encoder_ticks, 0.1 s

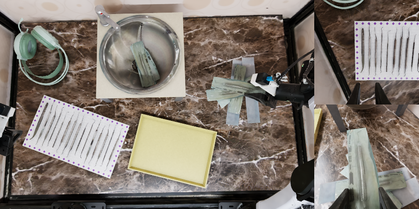R joints -18 124 98 -62 -48 -88, 439 -314 106, 24 71 -67, 94 -33 -1, 43. L joints 39 96 79 -64 16 58, 293 482 151, 30 -12 -95, -34 -94 1, 20. Camera 282 2 885, 13 1 -99, -1 -100 -2
1847,3462,3162,1343,1498,1052,43,2495,3140,2948,1325,2235,2705,20

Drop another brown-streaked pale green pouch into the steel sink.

1847,3467,3164,1346,1496,1052,28,2495,3140,2948,1325,2235,2705,21
